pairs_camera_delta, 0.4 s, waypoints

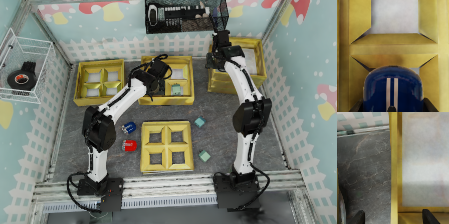R 227 -236 979, 6 -11 99, 99 9 -5, 56. L -68 -111 983, 0 0 100, 100 2 0, 55. Camera 979, 0 -45 -89

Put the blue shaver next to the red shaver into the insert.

R: grip=-1 | L: position x=+0 y=-1 z=-3 rotation rx=+0.3 ry=+0.2 rz=-0.1 grip=-11
